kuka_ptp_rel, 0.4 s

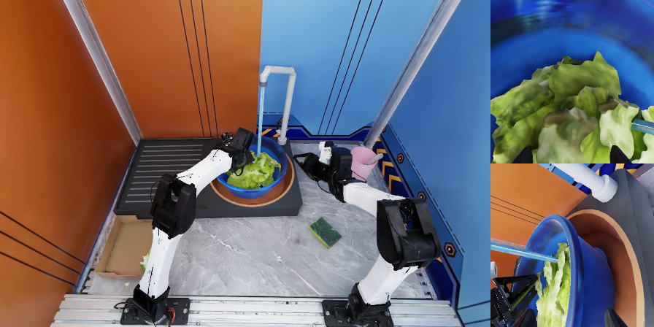R joints 6 101 58 17 -30 48, 479 -171 169, 73 58 -36, 5 -58 -82, 51. L joints -30 129 112 -38 -13 -55, 520 56 124, 60 -8 -79, 37 -85 37, 57. Camera -121 31 860, 65 1 -76, 1 -100 0

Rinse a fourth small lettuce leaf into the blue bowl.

R: GRIP(51.4)
L: PTP_REL {A1 -0.04, A2 -0.07, A3 1.05, A4 -1.30, A5 -0.02, A6 -0.14}
L: GRIP(58.2)
